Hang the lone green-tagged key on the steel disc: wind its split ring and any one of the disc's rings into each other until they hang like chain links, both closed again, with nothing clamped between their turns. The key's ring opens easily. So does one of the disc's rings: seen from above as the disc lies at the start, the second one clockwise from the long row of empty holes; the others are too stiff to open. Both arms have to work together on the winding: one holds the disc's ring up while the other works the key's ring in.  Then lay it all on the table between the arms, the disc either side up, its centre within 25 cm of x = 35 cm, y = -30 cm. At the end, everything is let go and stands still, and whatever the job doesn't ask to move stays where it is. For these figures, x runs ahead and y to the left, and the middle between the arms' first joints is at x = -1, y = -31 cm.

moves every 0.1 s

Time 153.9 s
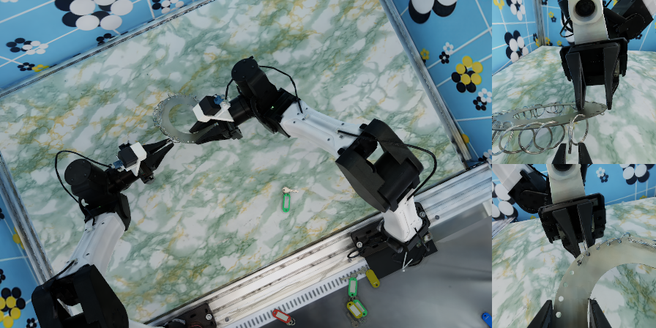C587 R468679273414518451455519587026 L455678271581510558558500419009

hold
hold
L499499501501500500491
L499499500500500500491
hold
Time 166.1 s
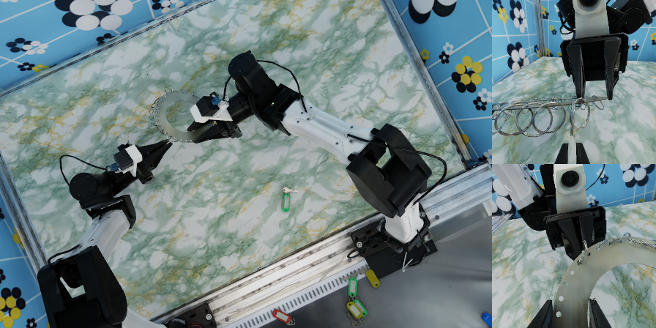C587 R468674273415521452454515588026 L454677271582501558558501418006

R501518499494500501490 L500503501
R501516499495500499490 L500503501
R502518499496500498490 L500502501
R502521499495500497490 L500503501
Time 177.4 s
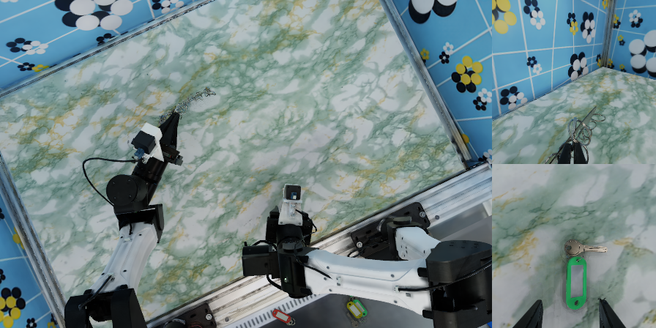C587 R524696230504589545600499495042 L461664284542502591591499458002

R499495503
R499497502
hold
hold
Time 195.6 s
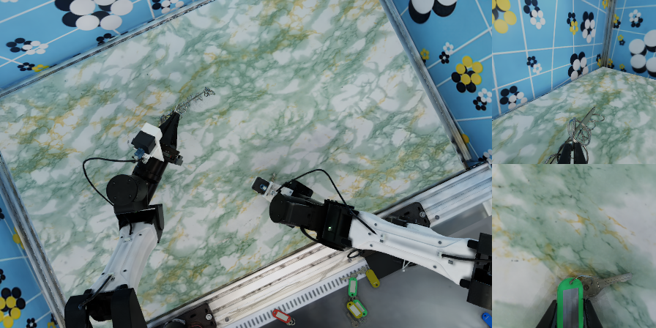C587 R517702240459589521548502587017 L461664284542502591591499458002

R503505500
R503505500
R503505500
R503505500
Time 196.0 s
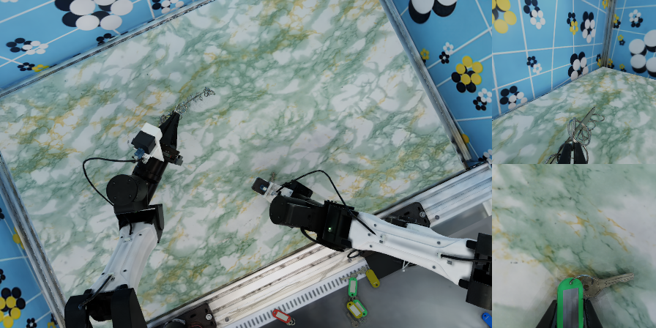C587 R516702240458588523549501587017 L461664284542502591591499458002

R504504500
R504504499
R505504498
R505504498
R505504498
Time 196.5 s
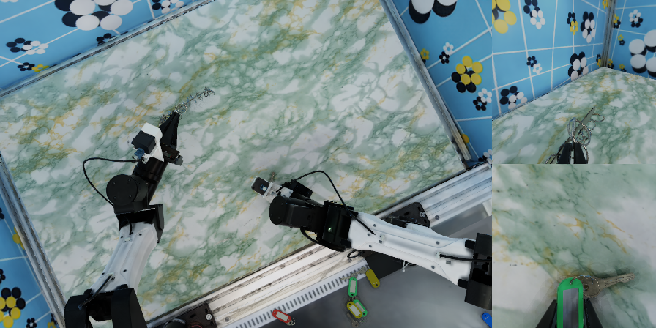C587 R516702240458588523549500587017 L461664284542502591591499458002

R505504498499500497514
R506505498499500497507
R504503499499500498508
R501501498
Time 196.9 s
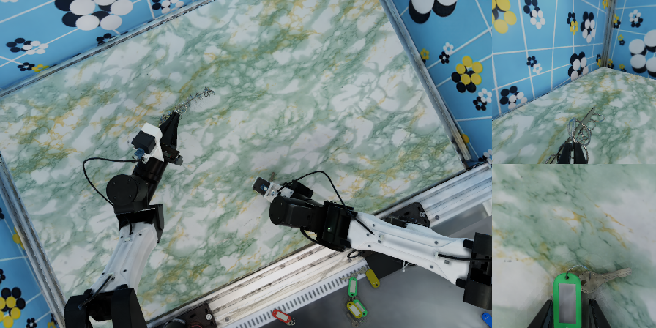C587 R517703240460589523550500587027 L461664284542502591591499458002

R502501499
R501501498
R501501498
R501501498
R500495499
R500489500
R499480500
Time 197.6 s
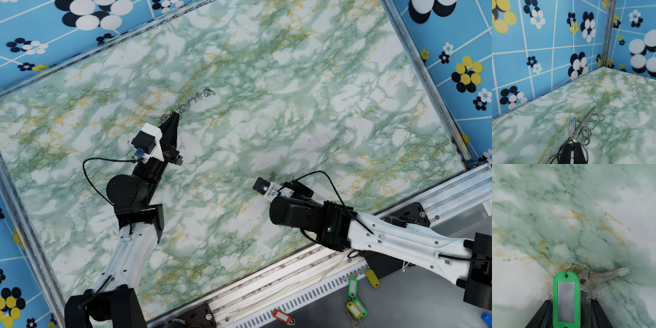C587 R518703240461589523550500587029 L461664284542502591591499458002

R498471500
R494472501
R488473504502500506500
R483476505503500508500
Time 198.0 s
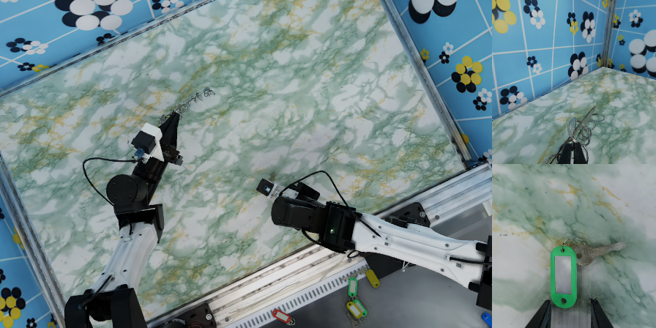C587 R523702238468593520549498587029 L461664284542502591591499458002

R481478506503500509500
R479477507503500511500
R478476507504500511500
R479478506503500510500
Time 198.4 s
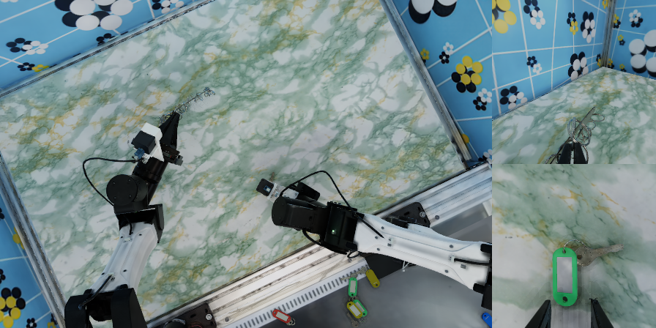C587 R521699238466592520549499587029 L461664284542502591591499458002

R483484505503500508500
R491492504502500505500
R498498502
hold
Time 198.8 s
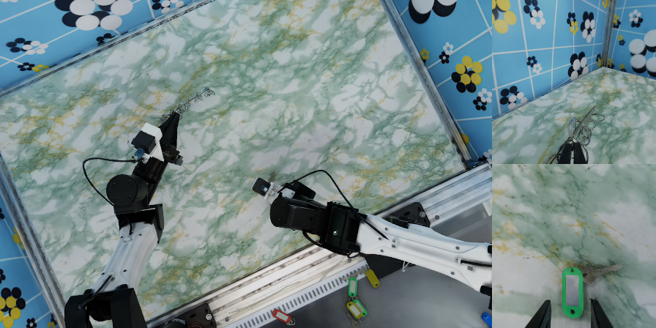C587 R517696239460589522549501587029 L461664284542502591591499458002

R502502501
R503503501
R503503501
R503503500
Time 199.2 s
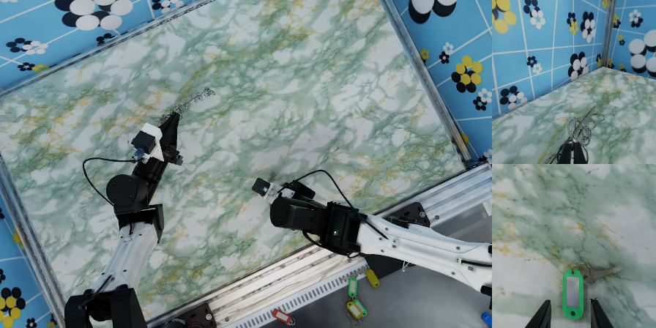C587 R517695239459589522549501587029 L461664284542502591591499458002

R503503500
R503503500
R503503500
R503503499
R502502499
R501502500
R501501500
hold
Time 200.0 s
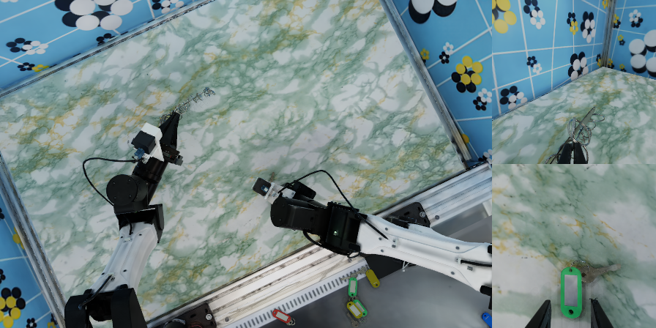C587 R517696239460589522549500587029 L461664284542502591591499458002

R495488507503500505483
R488476514506499511483
R481466521508499516490
R477461524510498519500
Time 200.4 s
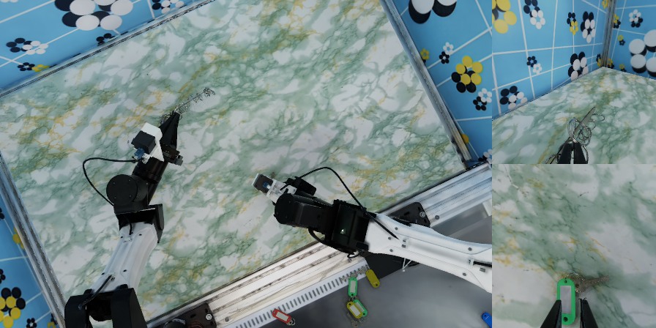C587 R515690243452584527549501587012 L461664284542502591591499458002

R474463525510498519500
R471464525510497520500
R468465526510496521500
R465464525510495522500
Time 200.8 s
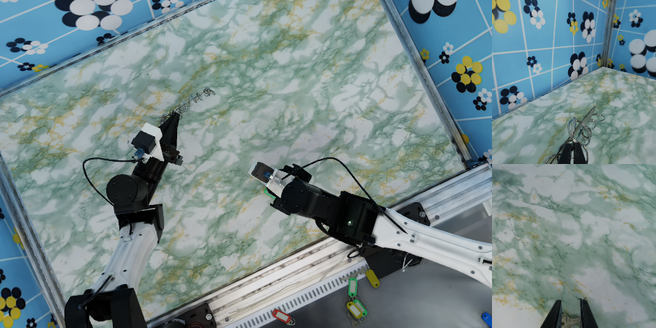C587 R508681252438571535549500587012 L461664284542502591591499458002

R462465525511495522500
R460468524510494521500
R468477516507495516500
R466474518508495517500
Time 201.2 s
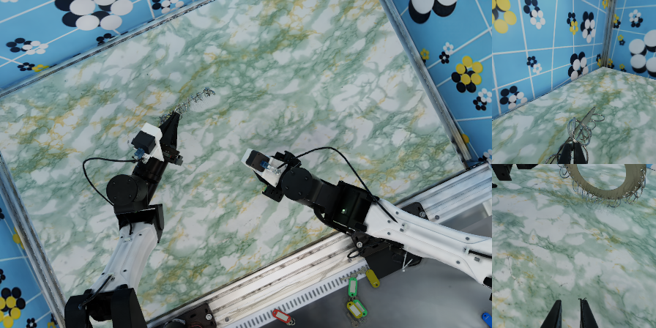C587 R501676260428558539548500588012 L461664284542502591591499458002

R462468521509495520500
R466472518508495517500
R463468521508496519500
R458462523510495521500
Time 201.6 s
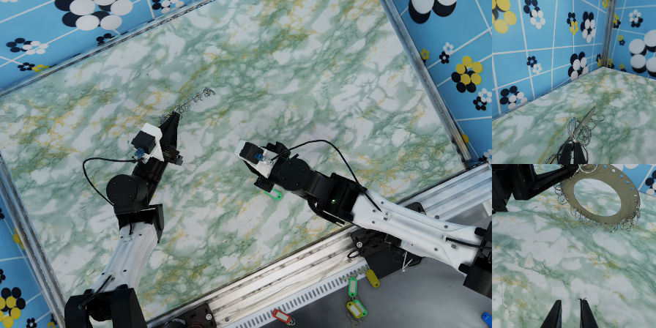C587 R494673266422547541547500588012 L461664284542502591591499458002

R461464521509495520500
R461466523509496520500
R462467521509495520500
R462468521509495519500
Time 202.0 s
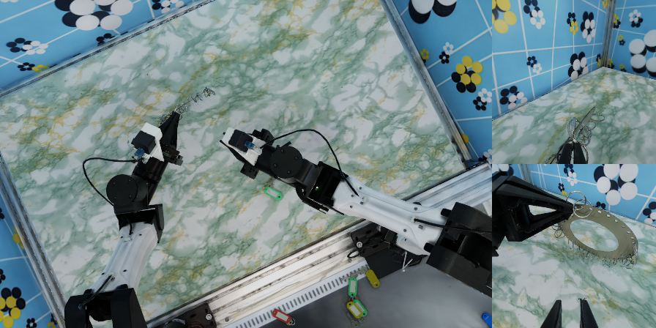C587 R485670273416534543546501589012 L461664284542502591591499458002

R466471518508496517500
R471472514508496516500
R474474511507496514500
R478477510506496512500
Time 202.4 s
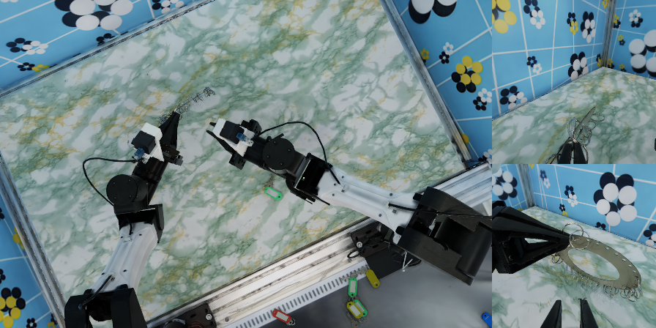C587 R478667278413523543545501590012 L461664284542502591591499458002

R481480509505496510500
R483481507505497509500
R484484506504497508500
R484486506504497508500
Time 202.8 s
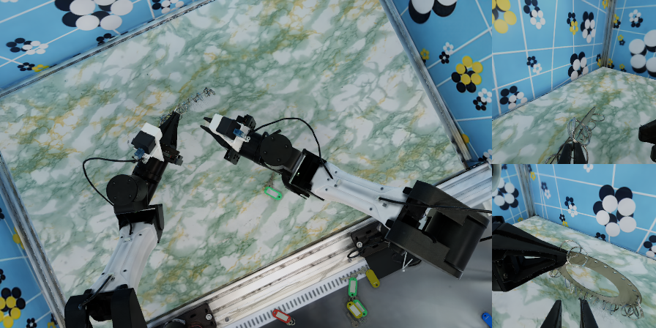C587 R475665280412518543544501590012 L461664284542502591591499458002

R484487506504497508500
R486488505503497507500
R489488503503497506500
R491487502502497505500
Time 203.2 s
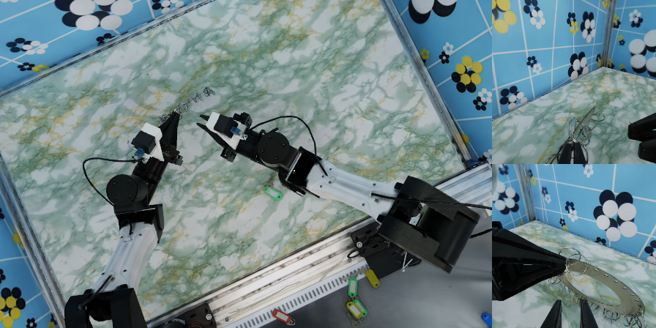C587 R473664281411515543544501590012 L461664284542502591591499458002

R492488502502497505500
R492490501502497504500
R492490501502497504500
R493492500501498503500
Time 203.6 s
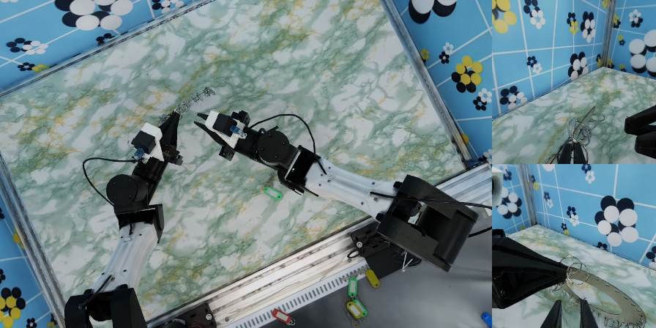C587 R472662281410512542542501591012 L461664284542502591591499458002

R496496500
R498499500
hold
hold
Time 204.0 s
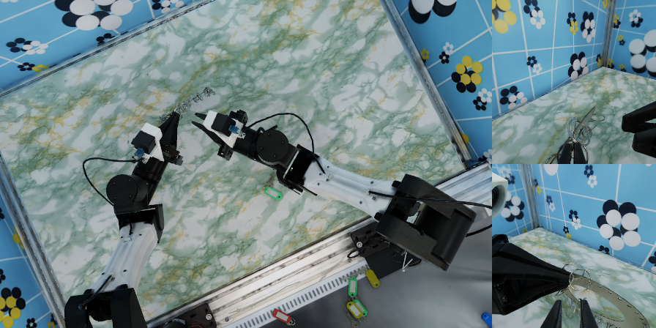C587 R471661281409511541541501591012 L461664284542502591591499458002

hold
hold
hold
R510503495499495494518
R519505489498490487518
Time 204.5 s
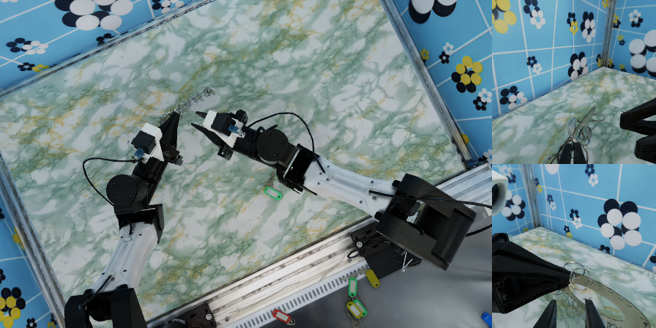C587 R472662281409513539540500592025 L461664284542502591591499458002

R527507484497486481510
R532506477497483479500
R532513472497480476500
R533525469495479473500
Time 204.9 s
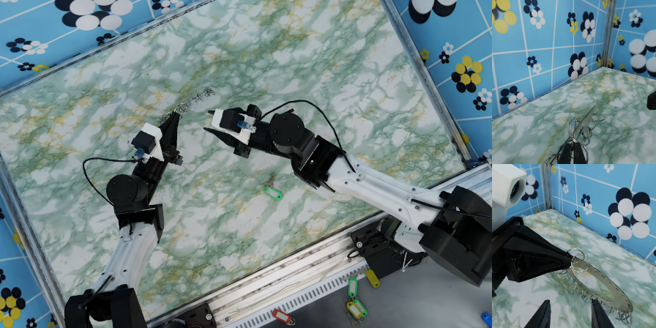C587 R480660279408528527527496596030 L461664284542502591591499458002

R532531469494479472500
R531526469494479473500
R529518469495479475500
R530515469496478476500
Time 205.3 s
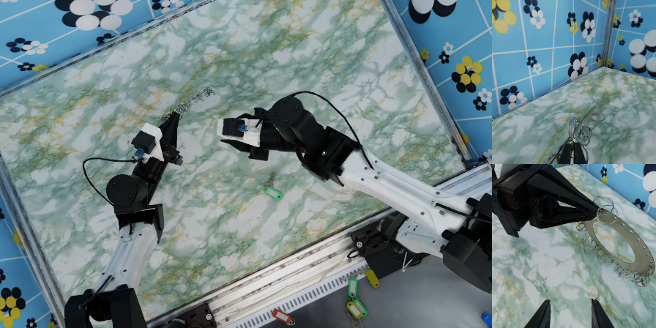C587 R487667274414551510509495600030 L461664284542502591591499458002

R531515468495478476500
R533517468495478475500
R532520467494478475500
R532524467493479474500
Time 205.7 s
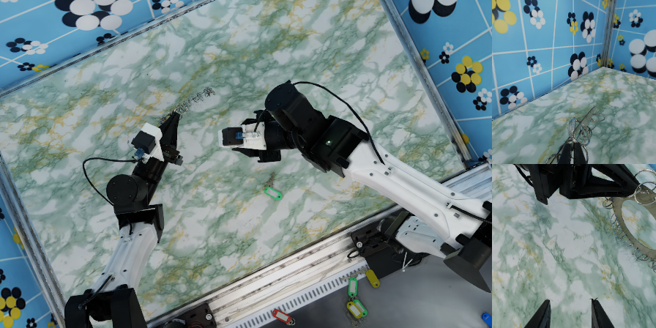C587 R492668269426567496490495599030 L461664284542502591591499458002

R533531466492479472500
R534532466491479472500
R534530466491479472500
R534528467492480472500
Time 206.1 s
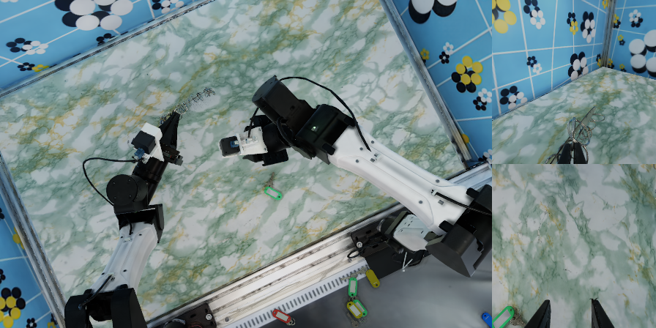C587 R498675265444581481473504596030 L461664284542502591591499458002

R533527466493480472500
R533526466493480471500
R532526468493480471500
R532525469493480471500
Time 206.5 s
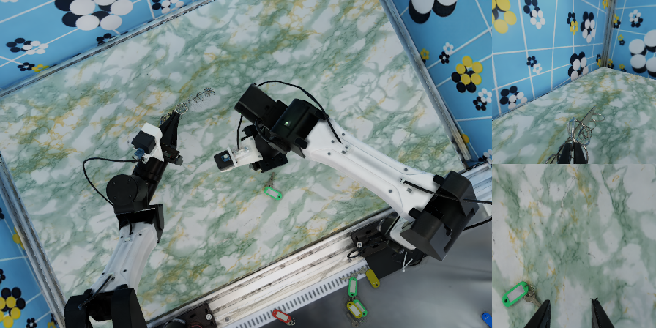C587 R501683260467590471458513590030 L461664284542502591591499458002

R533525469493480471500
R533523469493480471500
R532520471493481472500
R531517474493483474500
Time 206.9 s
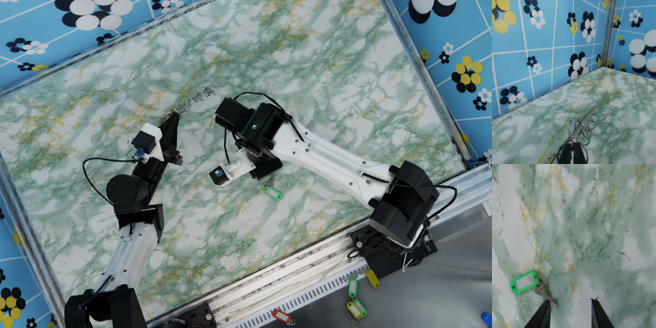C587 R503691254492594466447525581030 L461664284542502591591499458002

R530513476493485476500
R528506481494490481500
R526503482494491483500
R525501483494492484500
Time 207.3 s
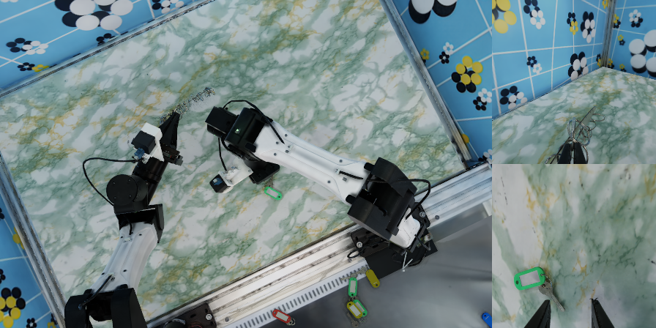C587 R506695252506593465444533576030 L461664284542502591591499458002

R522502482494492484500
R523504481494492483500
R523504481494492483500
R523503482494492483500
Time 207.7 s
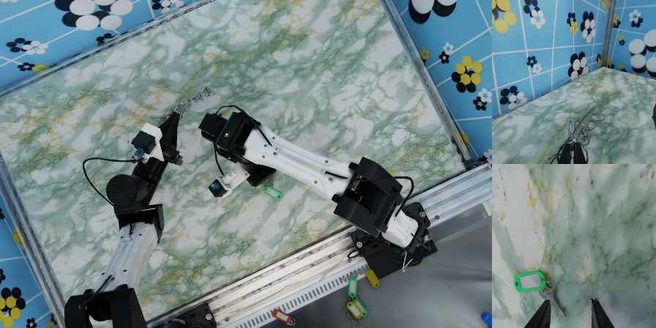C587 R506698250515592465442537573030 L461664284542502591591499458002

R523499484494493486500
R523496486495495488500
R523494487495496489500
R522494487495497489500
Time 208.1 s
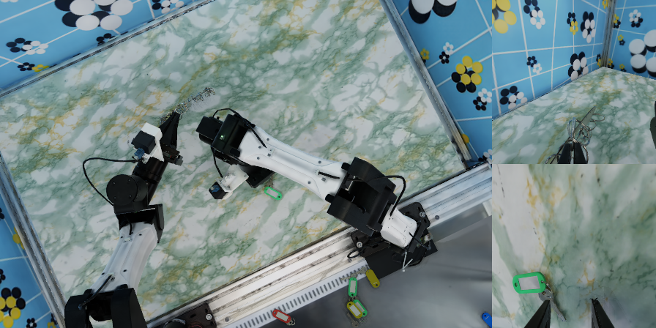C587 R506699250518592465441539571030 L461664284542502591591499458002

R521493487494497490500
R521493487494497490500
R519494488495498491500
R516495490496498492500
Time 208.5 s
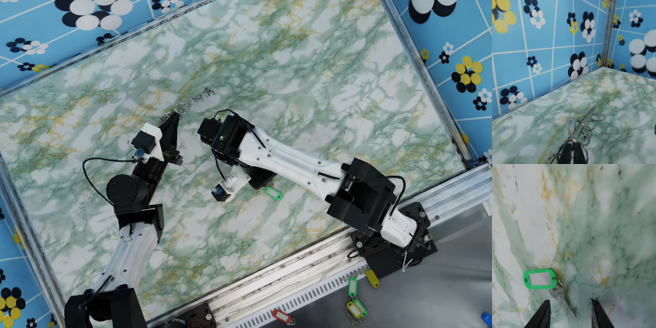C587 R509698248523590463442543569030 L461664284542502591591499458002

R512497492497499494500
R509498495498500495500
R506500497498500497500
R504501499
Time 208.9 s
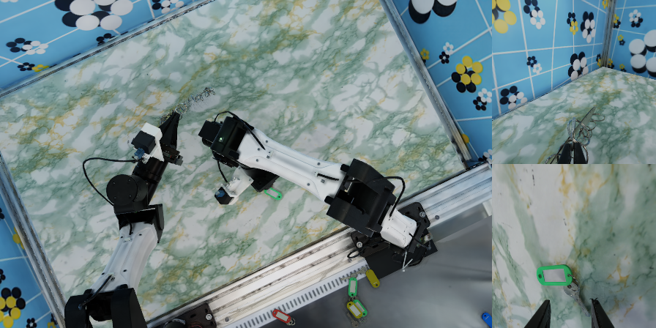C587 R511696247527588462443547567030 L461664284542502591591499458002

R502502500
R501502500
hold
hold
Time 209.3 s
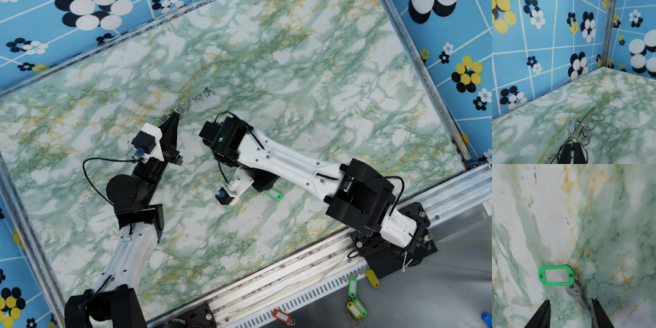C587 R512697246528588461443548567030 L461664284542502591591499458002

hold
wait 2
R500505498502494501500
R501509495503489501500
R500509496503488501500
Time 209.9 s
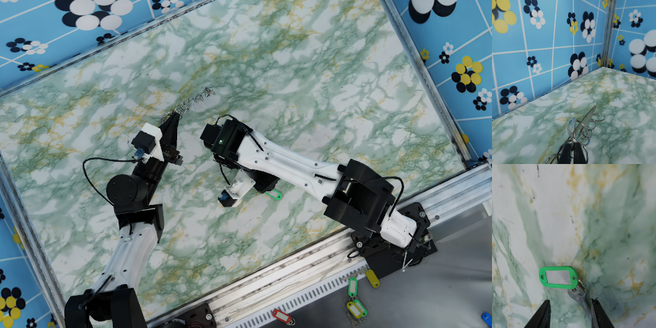C587 R513698245531587462441549564030 L461664284542502591591499458002

R498508497503491502500
R497508500503495503500
R498507501503498502500
R497505501503499503500
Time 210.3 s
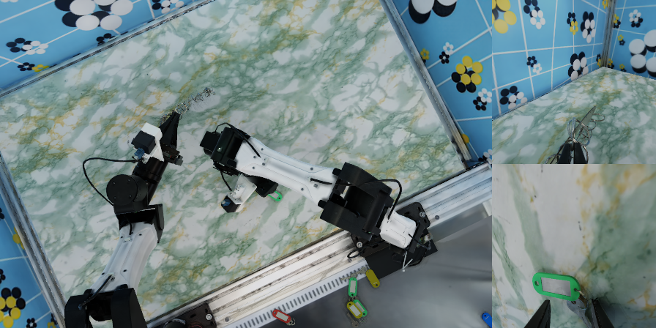C587 R514701244533587464438549561030 L461664284542502591591499458002

R496504501502499503500
R497503500502499503500
R498502499502499503500
R499502498502499503500
